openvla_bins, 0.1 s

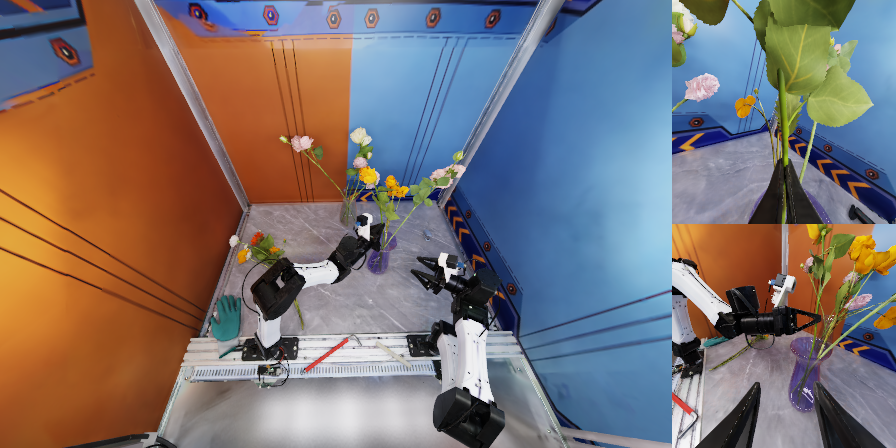R 277 141 694, -83 -41 37, 56 -65 52, 55. L 174 7 775, 71 -64 29, 61 37 -70, 4. Camera 878, -1 -64 -77

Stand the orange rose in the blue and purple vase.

128 128 128 128 128 128 152 128 127 127 128 128 128 0
